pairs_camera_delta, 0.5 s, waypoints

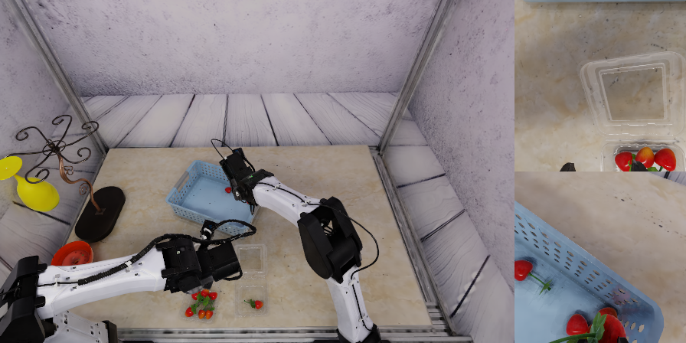R -23 37 960, 3 -5 100, 95 -31 -5, 15. L -159 239 762, -15 15 98, 94 34 9, 31. Camera 874, -1 -66 -75

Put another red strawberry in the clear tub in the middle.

R: position x=+70 y=+50 z=-51 rotation rx=-9.9 ry=+0.4 rz=-4.2 grip=-4 | L: position x=+11 y=-50 z=+59 rotation rx=-13.8 ry=+6.9 rz=+10.1 grip=+1
